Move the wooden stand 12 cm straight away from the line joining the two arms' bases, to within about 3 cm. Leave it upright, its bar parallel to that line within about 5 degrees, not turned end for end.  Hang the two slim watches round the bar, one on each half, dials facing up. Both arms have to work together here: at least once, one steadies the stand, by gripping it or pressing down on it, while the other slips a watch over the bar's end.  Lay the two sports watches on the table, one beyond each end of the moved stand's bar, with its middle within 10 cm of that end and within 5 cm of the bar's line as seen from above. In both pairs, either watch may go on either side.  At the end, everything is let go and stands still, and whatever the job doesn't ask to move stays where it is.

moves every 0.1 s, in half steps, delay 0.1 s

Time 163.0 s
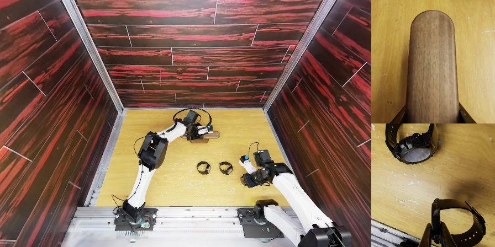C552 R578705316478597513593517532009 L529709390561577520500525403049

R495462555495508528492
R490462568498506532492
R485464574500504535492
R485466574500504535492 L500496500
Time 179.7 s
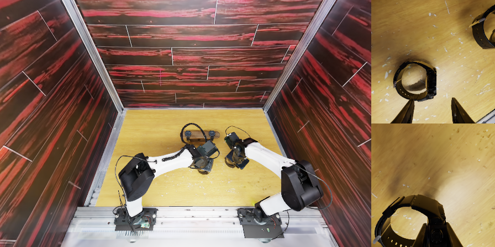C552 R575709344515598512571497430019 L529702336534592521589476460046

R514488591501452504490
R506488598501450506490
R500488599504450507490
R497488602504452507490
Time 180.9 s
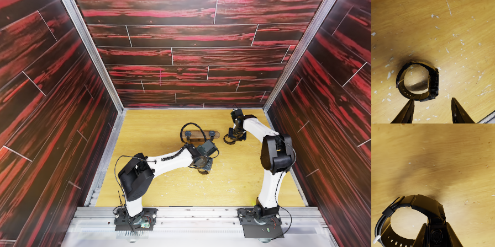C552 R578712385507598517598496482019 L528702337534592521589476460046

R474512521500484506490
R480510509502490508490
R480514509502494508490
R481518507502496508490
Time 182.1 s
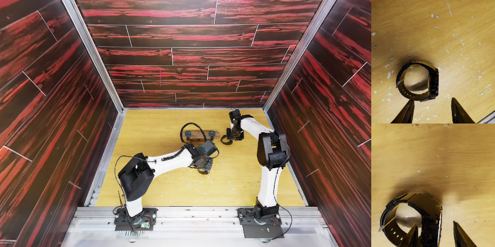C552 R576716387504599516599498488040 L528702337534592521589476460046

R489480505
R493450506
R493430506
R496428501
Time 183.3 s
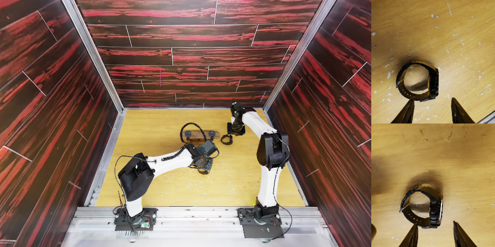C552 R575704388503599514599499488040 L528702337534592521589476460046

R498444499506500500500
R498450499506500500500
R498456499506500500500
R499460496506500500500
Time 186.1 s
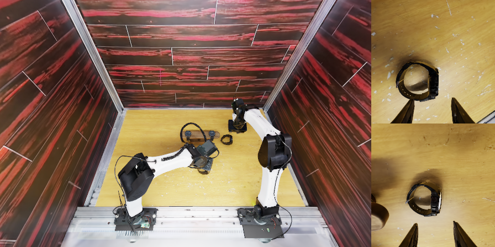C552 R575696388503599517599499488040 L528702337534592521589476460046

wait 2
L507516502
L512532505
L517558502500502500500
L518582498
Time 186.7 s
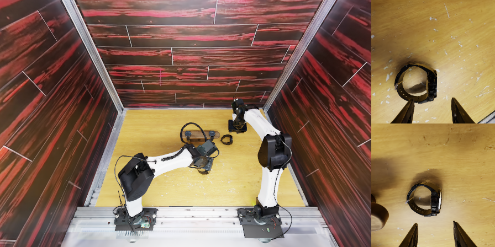C552 R575696388503599517599499488040 L530702337536591522588475460046

L517592494497502505500
L519584493
L518554498
L516532496
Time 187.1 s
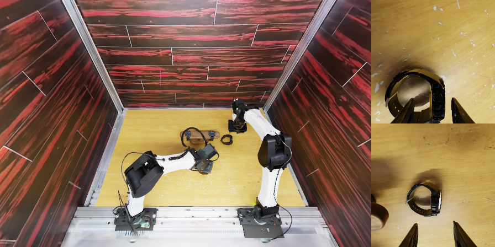C552 R575696388503599517599499488040 L531713338534592521589476460046

L511522495500502500460
L506522492499502502460
L503524489497502505475
L501524487497500505483
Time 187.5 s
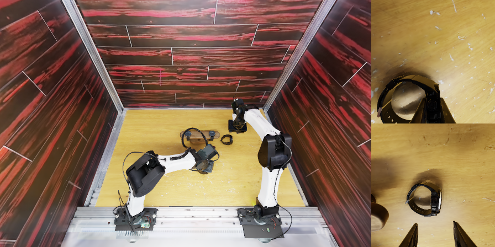C552 R575696388503599517599499488040 L532713339536590522588475460018

L501524487495500505483
L499524488495500505483
L496508491495500505490
L491492490495500505490
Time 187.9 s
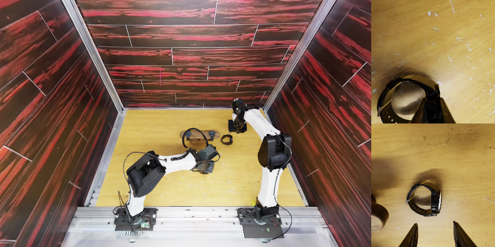C552 R575696388503599517599499488040 L533713338536590523588475459018

L464472488495502505490
L439452488495504505490
L413452489495506505490
L400452494499508502490
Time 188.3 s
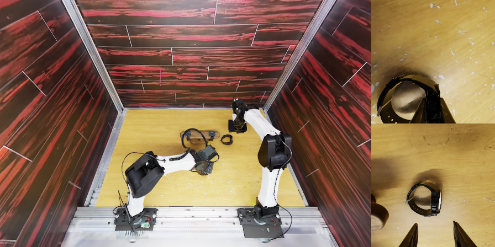C552 R575696388503599517599499488040 L527712335533592519588477459018

L401456506503510497490
L432462507505510495490
L437466514505512495490
L438468524506512492490
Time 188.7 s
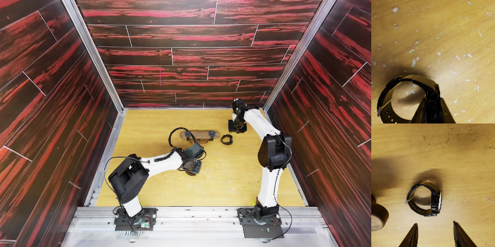C552 R575696388503599517599499488040 L513710336532593517588478457018

L421470532506512492490
L441468527507510494490
L449466533507514494490
L448468540506516492490
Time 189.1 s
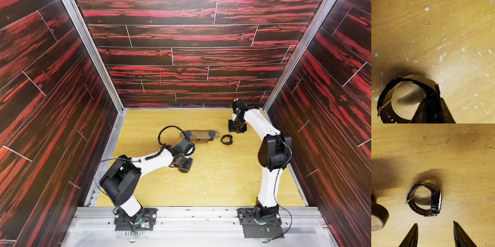C552 R575696388503599517599499488040 L502710340532593516587478455018

L434470549506516492490
L449470542507512494490
L457470542507516494490
L459468549506518492490
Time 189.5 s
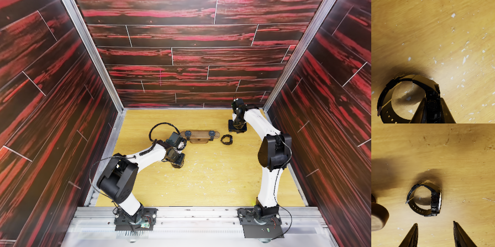C552 R575696388503599517599499488040 L492711347533593515585477453018

L450468566506518492490
L461472557507512494490
L468476555505516495490
L471476559505518495490
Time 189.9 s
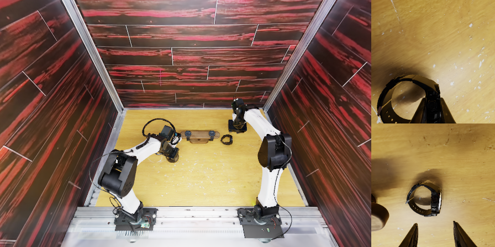C552 R575696388503599517599499488040 L484710356534593514583477450018

L467476576505516495490
L470476561505512495490
L481474563505514495490
L492474566503516495490
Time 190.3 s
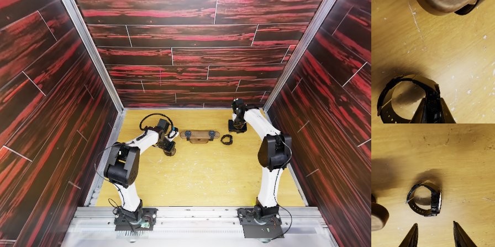C552 R575696388503599517599499488040 L480710366535593513581477446018

L492476584503514495490
L489476565503510495490
L489486556503510495490
L494496557500510494490
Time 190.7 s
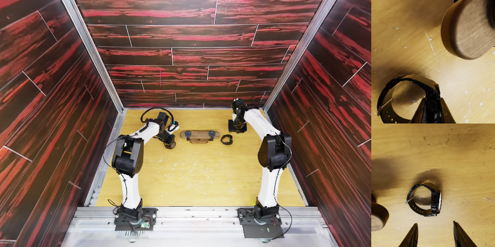C552 R575696388503599517599499488040 L479710378536593512578477442018

L497502569500510494490
L496504549500508494490
L493500520501506496490
L495500503
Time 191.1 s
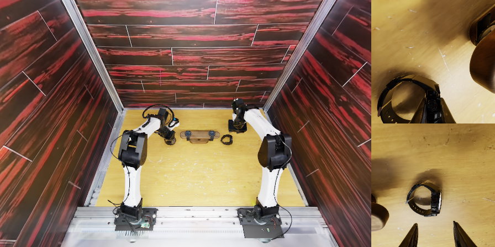C552 R575696388503599517599499488040 L479713387537592511576476439018

L494508501
L494512501
L494516500
L494516500499502496523
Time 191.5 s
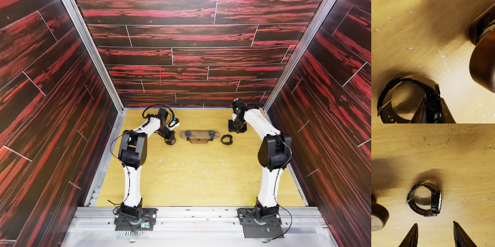C552 R575696388503599517599499488040 L479713387538592511575476439018

L494516500500502498523
L493514498500500498519
L494500501
L495490503
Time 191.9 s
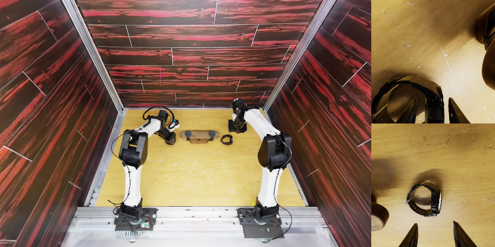C552 R575696388503599517599499488040 L479717386538592509575475439039

L495486505
L493476506
L491466506
L488436511
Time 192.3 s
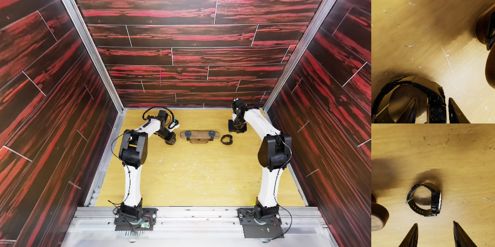C552 R575696388503599517599499488040 L478717386538592510575475439039

L489406515
L493380512
L494368501
L495400489
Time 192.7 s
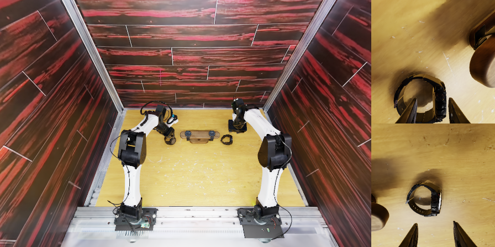C552 R575696388503599517599499488040 L477705391538592512575477439039

L496430483
L495460481
L497470486
L499468494
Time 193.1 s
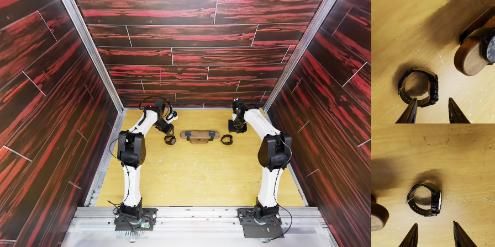C552 R575696388503599517599499488040 L477700389538592509575475439039

L500468498
L500468500
L500470502505502497500
L500480502
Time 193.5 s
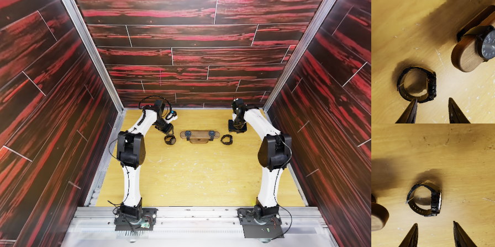C552 R575696388503599517599499488040 L477697389539592510575475439039

L500494502
L500504498
L500506498
L500506500
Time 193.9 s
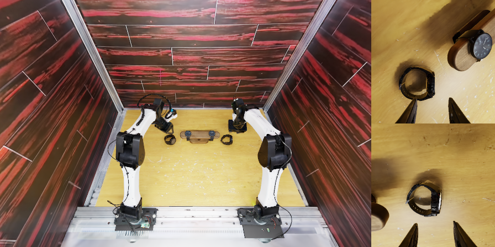C552 R575696388503599517599499488040 L477696389540591511574475438039

L500506500
L500506500
L500506500
L500506500
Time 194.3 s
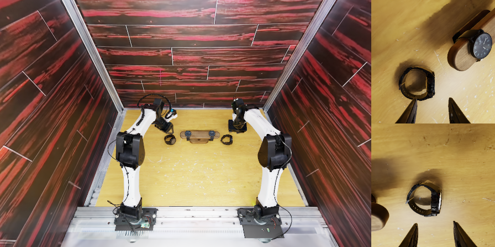C552 R575696388503599517599499488040 L477696389540591511574475438039

L500506500
L500506500
L500506500
L500506500
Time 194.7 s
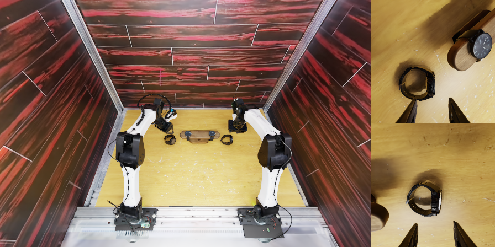C552 R575696388503599517599499488040 L477696389540591511574475438039

L500506500
L500506500
L500506500
L500506500
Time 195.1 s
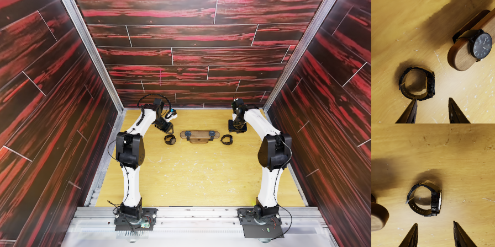C552 R575696388503599517599499488040 L477696389540591511574475438039

L500506500
L500506500
L500506500
L500506500
L500506500
L500506498
L500504498
L500506498
done
